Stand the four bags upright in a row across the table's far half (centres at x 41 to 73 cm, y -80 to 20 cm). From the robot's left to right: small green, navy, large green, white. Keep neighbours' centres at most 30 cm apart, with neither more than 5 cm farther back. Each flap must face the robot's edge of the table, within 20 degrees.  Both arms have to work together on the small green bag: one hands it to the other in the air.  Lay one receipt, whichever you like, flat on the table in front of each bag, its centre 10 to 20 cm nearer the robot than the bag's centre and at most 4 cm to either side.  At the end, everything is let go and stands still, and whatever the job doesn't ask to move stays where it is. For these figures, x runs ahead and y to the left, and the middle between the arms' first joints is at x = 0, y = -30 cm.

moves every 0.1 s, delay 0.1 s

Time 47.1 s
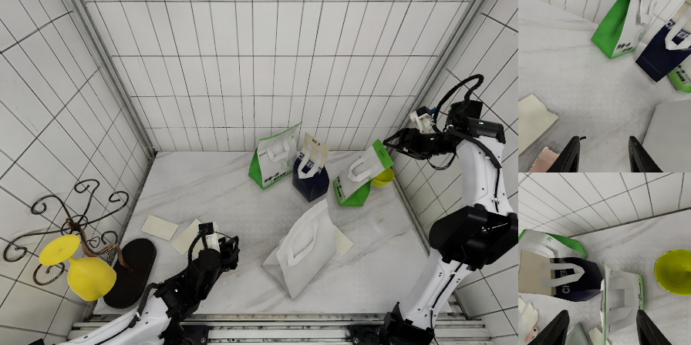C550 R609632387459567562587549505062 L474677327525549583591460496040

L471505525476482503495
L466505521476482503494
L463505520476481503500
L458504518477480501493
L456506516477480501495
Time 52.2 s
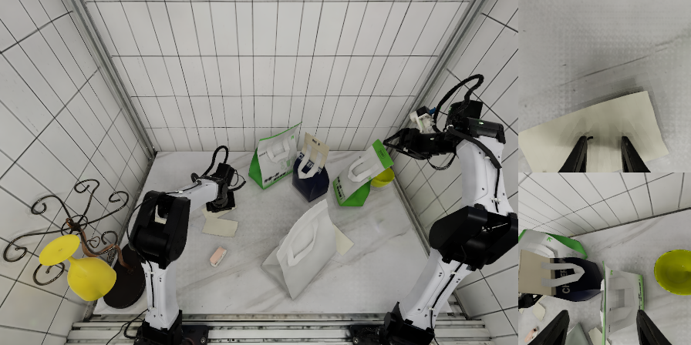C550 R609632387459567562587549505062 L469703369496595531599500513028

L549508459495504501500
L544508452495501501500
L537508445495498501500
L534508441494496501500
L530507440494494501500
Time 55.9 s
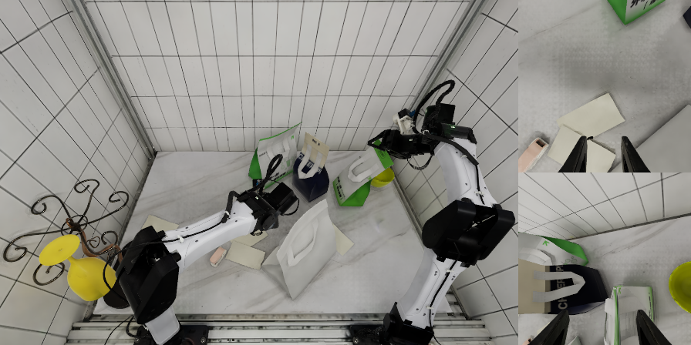C550 R602640395459566563587548507062 L498666343491583556600505508028

R503515508498501500487 L503418507535510516507
R502515507498500500481 L514423502537510516515
R502514507498500500487 L522426501539509516511
R501511505498500499460 L528436498538506516517
R501505503499500499462 L530443496537504516511
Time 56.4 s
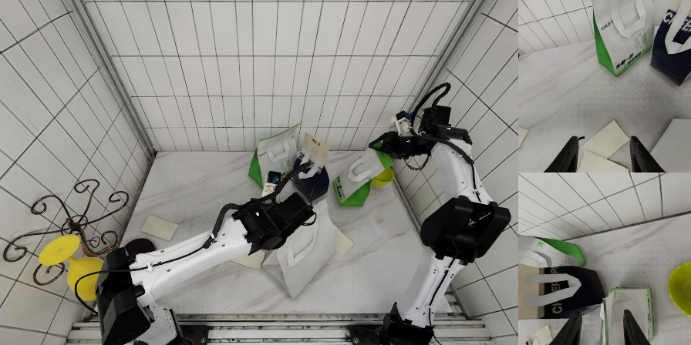C550 R602645397459567562587549505020 L505641339492552585597523495049

R500490499501500499480 L527453496533500513513
R499481496 L523462496528497511507
R499473492 L517474498522495508500
R498469488 L514483499516495507500
R498481488 L509492502511495505500
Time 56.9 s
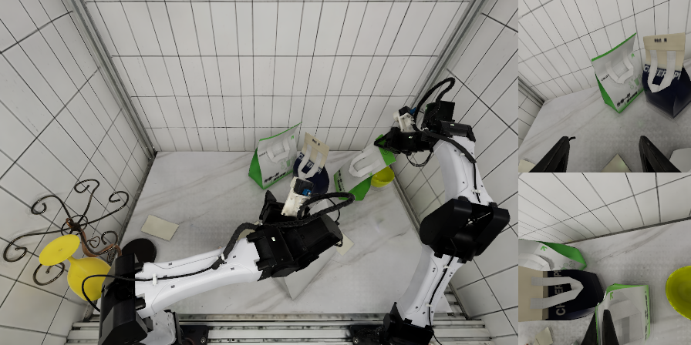C550 R603634397460565565588547507002 L514627335490521597594535502061

R499496489495499501499 L505496503507496503500
R499508491494499502499 L503500504504497502500
R499509493495499501499 L504503504503498502500
R499506494497499501499 L504504503502498502500
R499503495 L504504503502498502500
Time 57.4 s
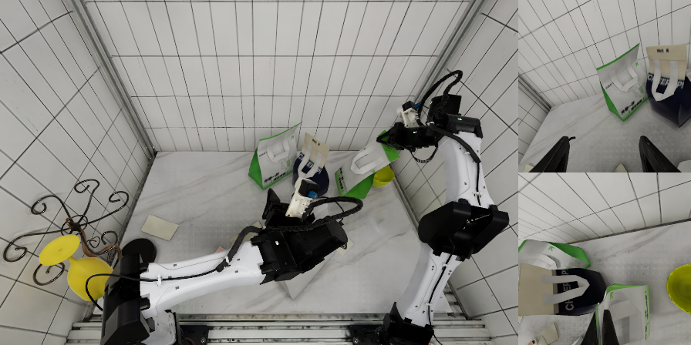C550 R602634395460566563588548506002 L514625335488517598593536505061

R499503496 L503503503
R499501496 L503502502
R499500497
R499498498
R499496499
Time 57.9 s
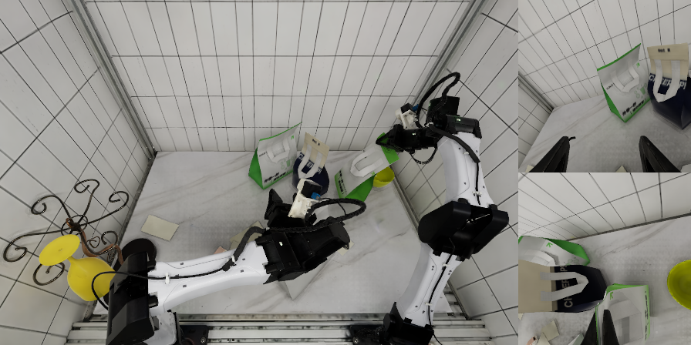C550 R602635395459568561587548505002 L515626336487516598592537506061

R499496499
R499496499
R499495499
R500493500
R500493500
R500493500
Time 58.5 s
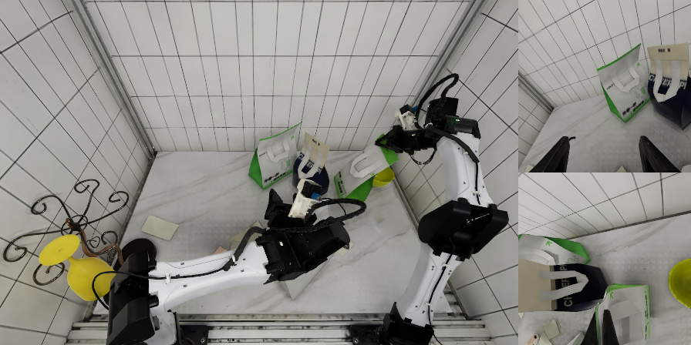C550 R602636394458568561587549505002 L515627336487516598592538506061

R500493500
R501493500
R500494500
R501494500
R501496501
R501498501
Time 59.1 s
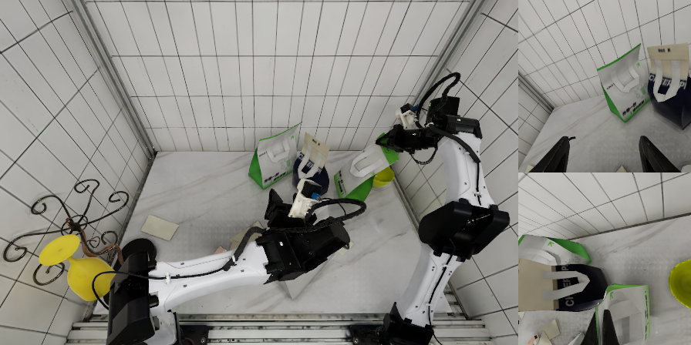C550 R601634394459567562587549506002 L515627336487516598592538506061

hold
hold
hold
R501497494498501499499 L500499498501499501500
R501495487497501498499 L501498496503498502500
R504485468496503498499 L500498496502498502500
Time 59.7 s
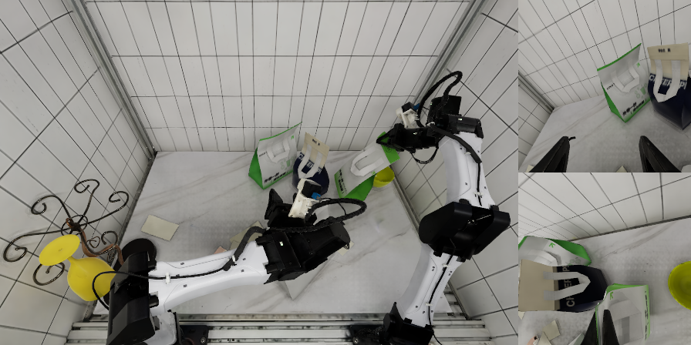C550 R602632393459567562587548506002 L515626336486515598592539507061

R508478450496504498499 L500498496
R515469434497507498499 L499498498
R519463428497508498499 L498498498
R519463432496509499499 L499499498
R517468438494509501499 L499499498
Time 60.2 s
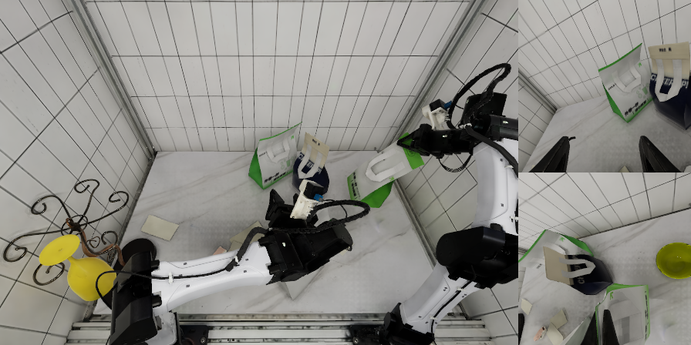C550 R608615371467565569589546500002 L515626335485514598591540508061

R507476451492509502499
R498480461491510503499
R480486475491511504499
R469490486491514504499
R454498500491515504499
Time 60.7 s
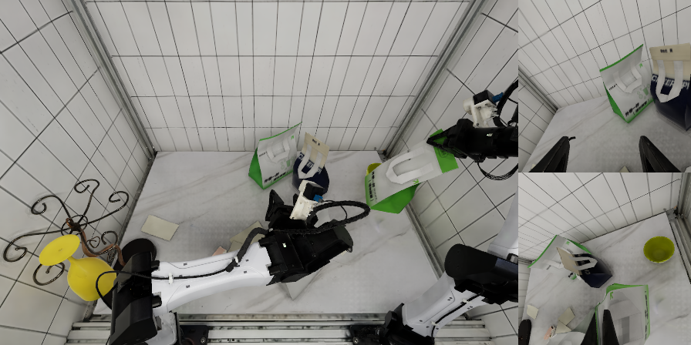C550 R606600358474565572588546490002 L515626335485514598592539509061

R448500511492517503499
R447505519494518502499
R449508526495519500499
R453511528496518500499
R456514529497516499499
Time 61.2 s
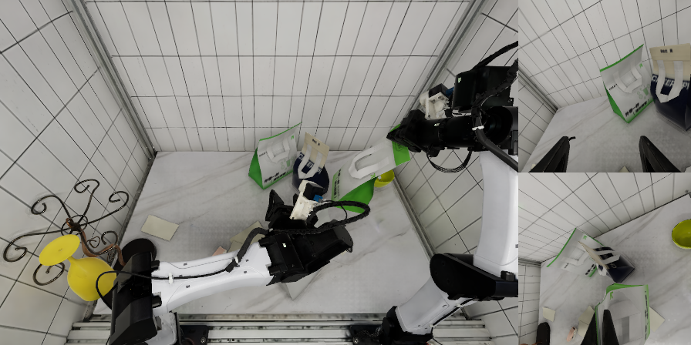C550 R577597360477567571586548483002 L515626335485514598592539509061

R456521531497513499499
R452525531496510498499
R449525528497506498499
R448525526498503498499
R442531520498498497499
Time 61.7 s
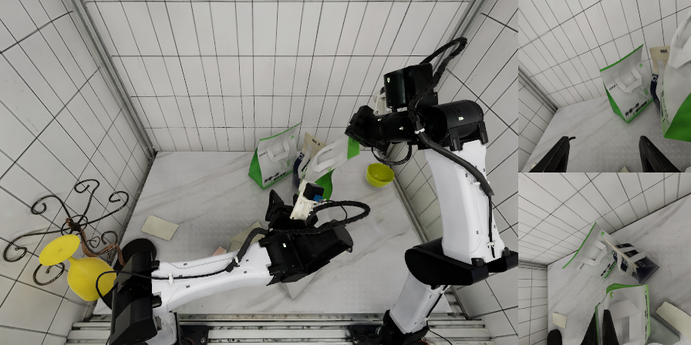C550 R551602366476568569585548482002 L515626335485514598592539509061

R433533517499494497499
R430536513499488497499
R430541510499485497499
R442541508499485497499
R449536504499484497499
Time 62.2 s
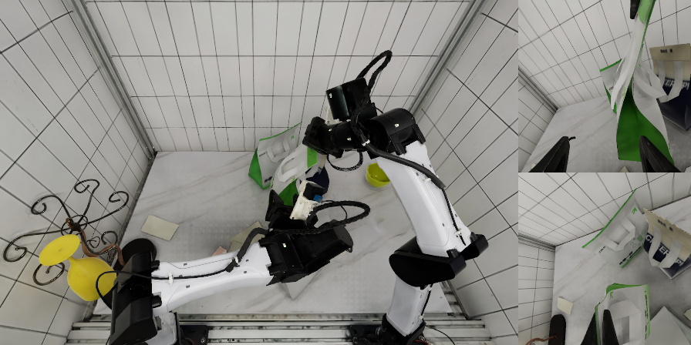C550 R526613366464570562588547497002 L515626335485514598592539509061

R461524502501486498499
R469518502502488499499
R480519504500493498499
R488516504500496497499
R492511504501498497499
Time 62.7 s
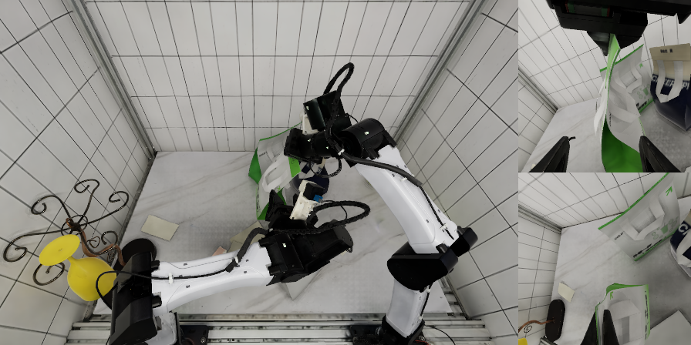C550 R519615365457569559587548508002 L515626335485514598592539509061

R494512504
R494513504499499497499
R495513503499500497499
R496512503
R497512503
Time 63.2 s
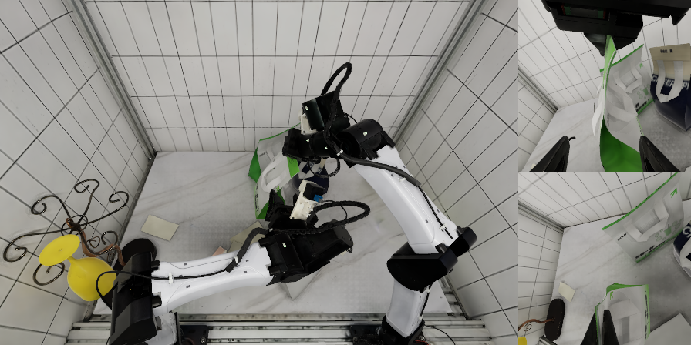C550 R517616365456568559587548510002 L515626335485514598592539509061

R499509504
R500506504
R500505504
R501502502
hold
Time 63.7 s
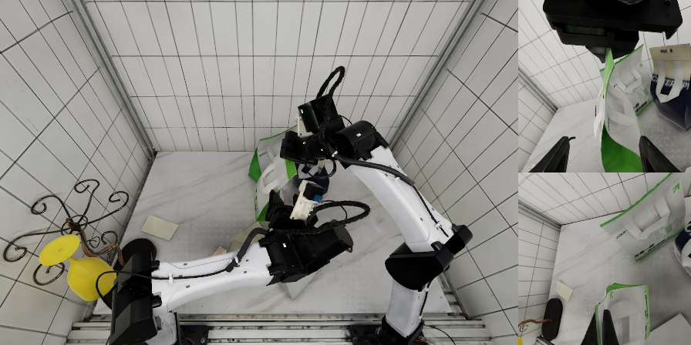C550 R517619366458570558588546509002 L515626335485514598592539509061

hold
hold
hold
hold
hold
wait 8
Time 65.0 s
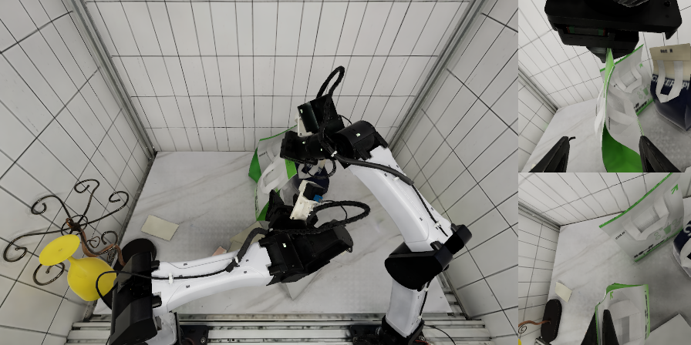C550 R517618366458569558588546509002 L515626335485514598592539509061

hold
L499500503
L499501506
L498502511501500499500
L497503514
L495505520
L493502524500501498500
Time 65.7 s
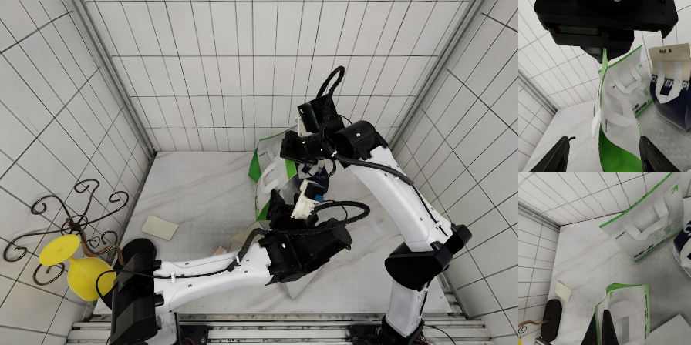C550 R517618366458569558588546509002 L515627338485513598591541509061

L493501527501502497500
L494501528501503496500
L494498526501503496500
L496495524501503495500
L498496516501503496500
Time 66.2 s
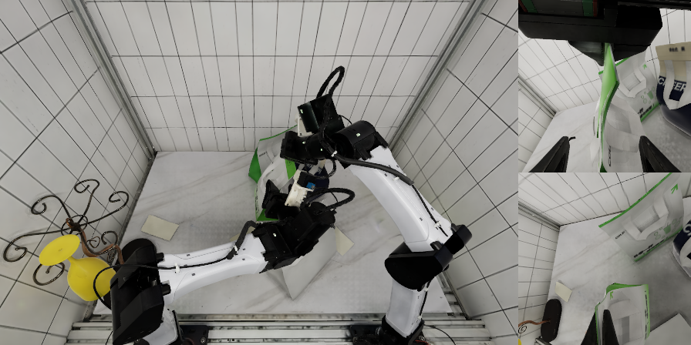C550 R517618366458570558588546509002 L513629347485513598591540509061

L499498510501503497500
L500500505501502498489
L499501504500501498489
L497501504500501499480
L497502504500501499486
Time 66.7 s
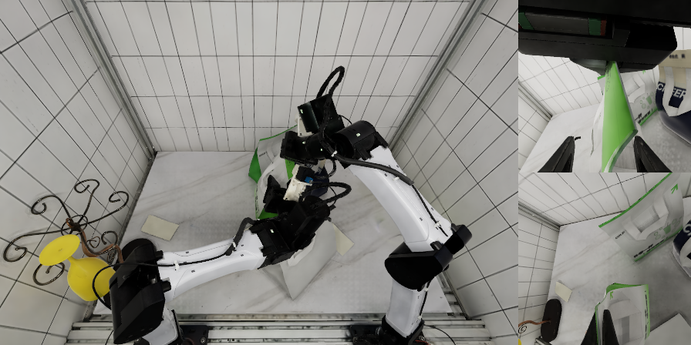C550 R517618366458570558588546509002 L513628349487513598592538507045

L497502503500501499460
L498500502500500499462
L499497500501500498479
L499496500501500498491
L499496500501500499491
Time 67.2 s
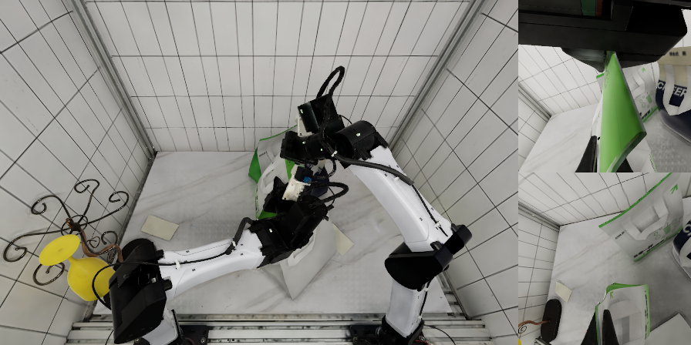C550 R517618366458570558588546509002 L513629350487513598592539507009

L499496500501500499492
L499497500
L499497499
L499497499
R500500499500500500540 L499497499
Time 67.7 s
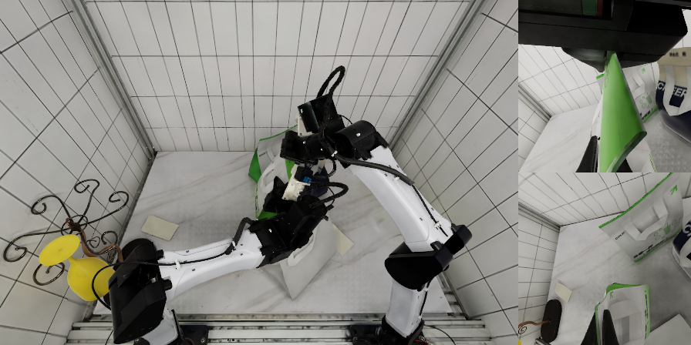C550 R517618366458569558588546509002 L513629350488513598592539507009

R501498498500500500540 L499498499
R506491492500500500535 L499498499
R511484485500500500510
R516476479500500500505 L500503500
R519469474 L500504500
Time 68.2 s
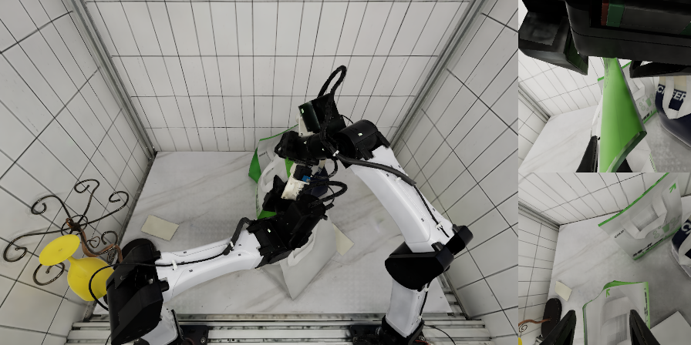C550 R519615363458570558588546509049 L513627350488512599593536507009

R520474483503498500500 L492504504498495502492
R520486494504498498500 L484505508498490503492
R525499509507496496500 L466506516498482503492
R529508522510495495500 L452505523499475502492
R533509530515494496500 L440510527499470502492
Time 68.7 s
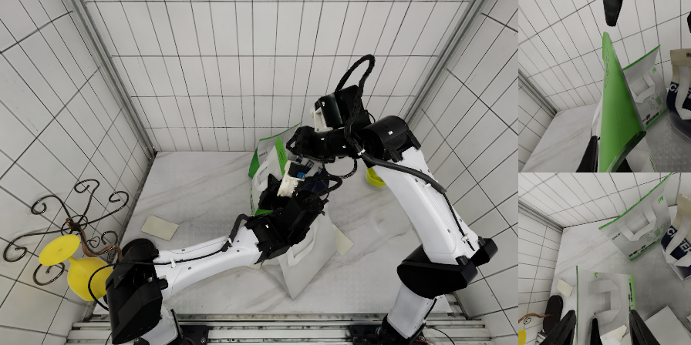C550 R528612362459569560589544511049 L504627353476513596591537518009

R534500534521493498500 L434514528498468502492
R533494534526493500500 L431517526498468503492
R532489534529492502500 L430517524498469503492
R530491532530492501500 L429518521498470504492
R529492531531491500500 L428518519498472505492
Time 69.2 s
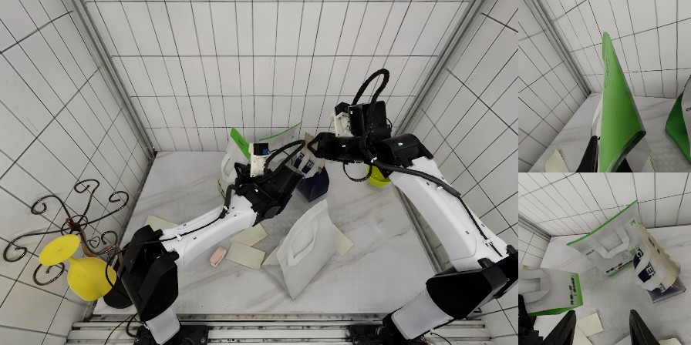C550 R545619373459557571590539521049 L477631366440515578578535553009

R527497526532491499500 L427518517498473505492
R527500522533491497500 L427517515498473505492
R523502517533491496506 L428515515498474505492
R519501514533490496506 L429515513498475505492
R513501510531490496507 L428516509496476506492
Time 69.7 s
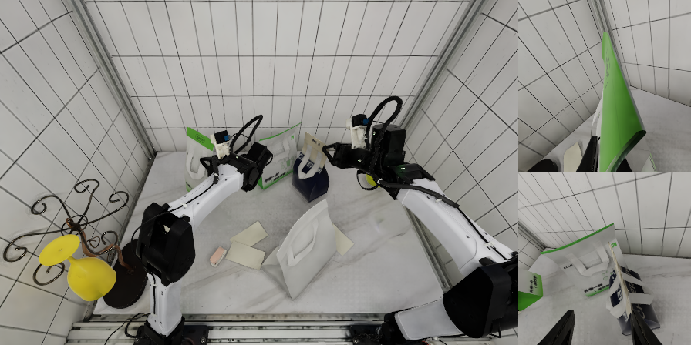C550 R559631380455536581589527537055 L445637376414517549552533579009

R509503507529490496500 L429515509496477506492
R504502504526491497505 L433515508495478506492
R502504503523492497500 L437516506494480506492
R500506502519493498500 L447517504494483506492
R499511503515493498500 L454519501493486506492
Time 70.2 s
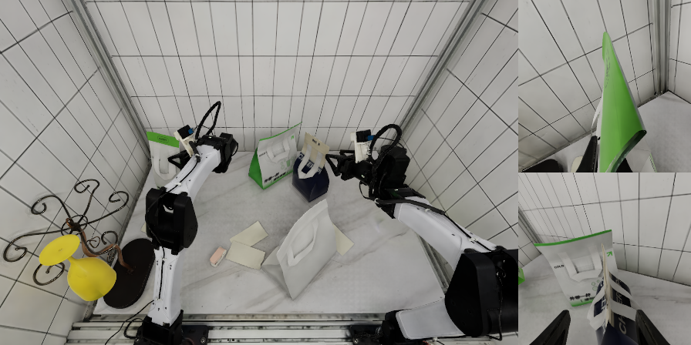C550 R561636381449520584586516549060 L420643381404517524528531591009

R499514502511494499500 L466522500492490506492
R499514501508495499500 L474526500492493506492
R499509501506497499500 L485525499492496505492
R500505501505498499500 L493523499493498505492
R500505501503499499500 L497516499493500505492
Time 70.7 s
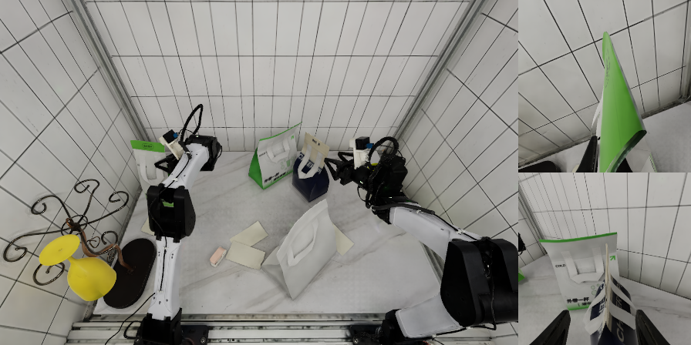C550 R561638381445512583583511554060 L410651381402517513518532593009

R501508500 L499512499493500505492
R501511500 L499509499493500505492
R501512500 L499505499494500505492
R501510501 L499504499493501505492
R501507501 L499504499492501505492
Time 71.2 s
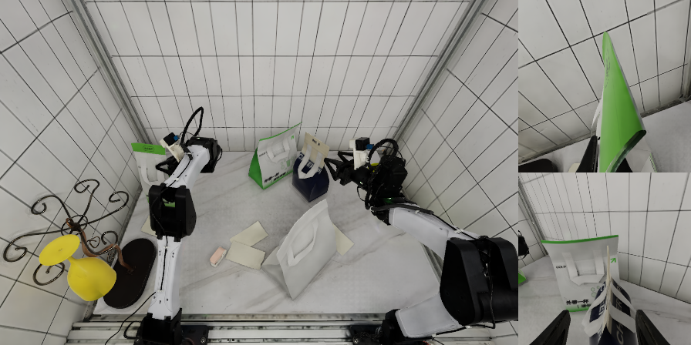C550 R561640381444512582583510555060 L410652381402516512517532593009

R501502500 L499505499492501504492
L499504499493501503492
L499503498494500502492
L500502498496500501492
hold
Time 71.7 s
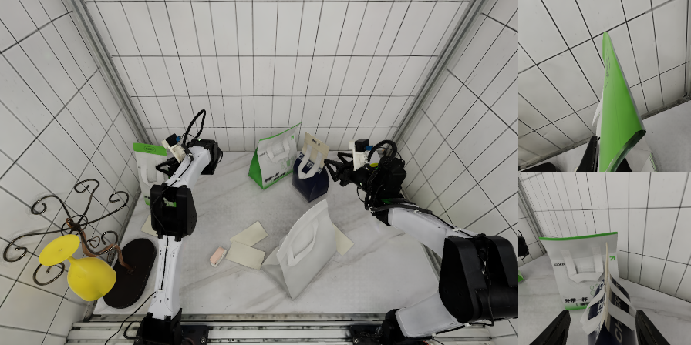C550 R561641381444512582583510555060 L410654382402514512516537592009

L500497497
L500496497
L500496497
L499498496
L499500496496500500492
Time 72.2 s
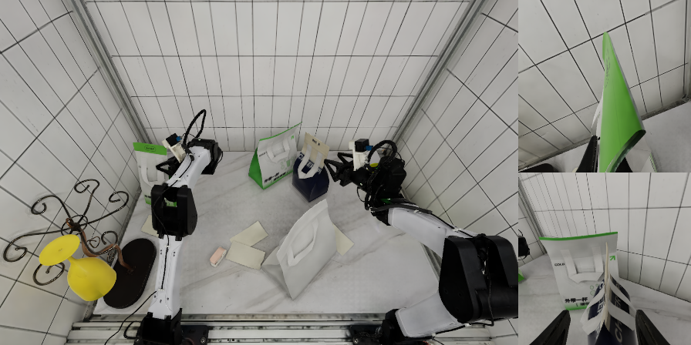C550 R561641381444512582583510555060 L410653382402513512516535592009

L500501496496500500492
L499501496496500500492
L499500496496500500492
L499500496496500500492
L500498497
L500497497
L500497497
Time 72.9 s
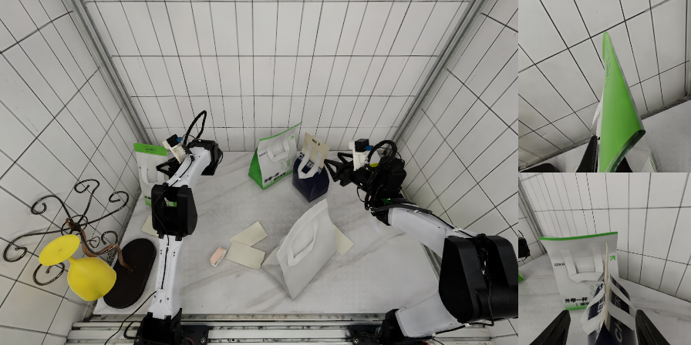C550 R561641381444512582583510555060 L410654382402513512516537592010

L500497497
L500497497
R495500508 L500500497498500500519
R490502516 L500502497498500500519
R483502528 L500499497498500500540
R477501537 L500494498499500500529
R477499535 L504492498500501500517
R481498531 L509492498500502500500
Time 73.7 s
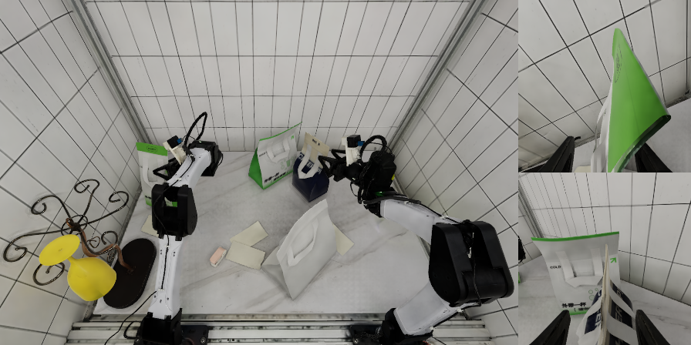C550 R555643390443512581582510556060 L410655381402513512516539591053

R490498520 L517491497500504500500
R495497513 L522490496500505500500
R498498507500502501489 L534487494501508499500
R497497506500502501489 L541486493502509499500
R497497506500501501481 L546482489506511496500
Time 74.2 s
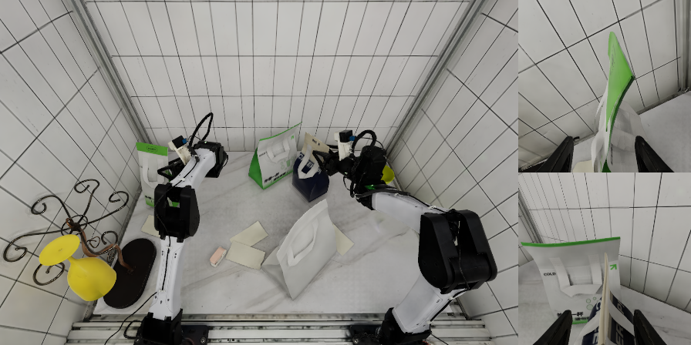C550 R554643394444512582583509556047 L419653381403513520524538589053

R497497506500501501487 L549479487509512494500
R497498505500501501460 L552477483513514491500
R498501503499501500462 L555475485520516487500
R499492501499500500480 L557479487525517484500
R500483501 L559482492530518480500
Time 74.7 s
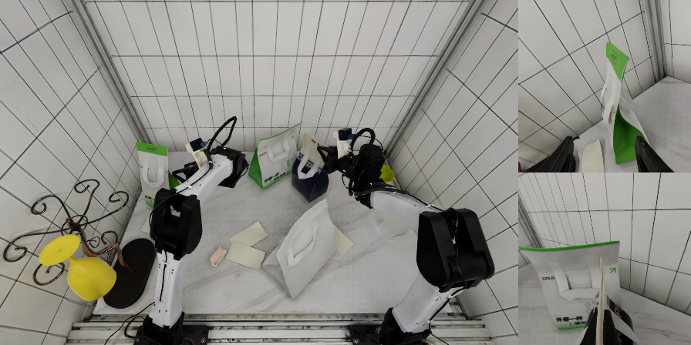C550 R553642395444512582583510555002 L438644368410518540544535583053

R500473500 L559485494531519478500
R500465498 L559487493530520477500
R501471496 L560485492530521476500
R501476494 L561482491531522475500
R501481493 L562479489530523475500
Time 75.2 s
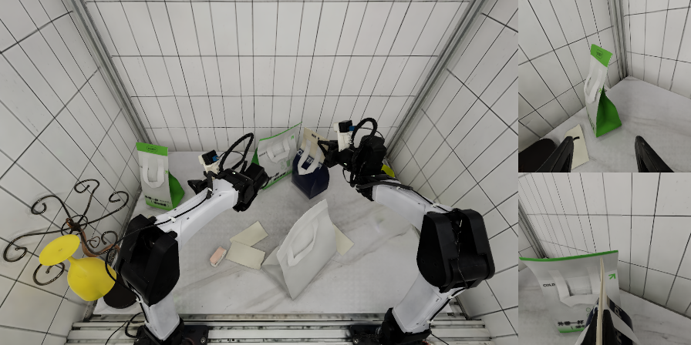C550 R553637397444514582583511554002 L454640357426522563567516573053

R501483494503500500499 L563477487529524475500
R501481494504500500499 L564473484528524474500
R501481495505500500499 L565470481528525474500
R501486496504500500499 L564469477526525473500
R500494499 L563468473525525472500
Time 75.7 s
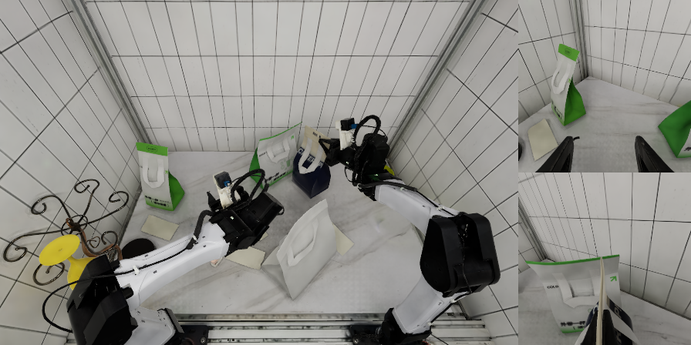C550 R553632395444512582583510555002 L475637342457517589590494544053

L561468468523526471505
R500502501 L559470464522526470505
L554473460519526469505
L551474458517527468500
R500502501 L546479454515528467500
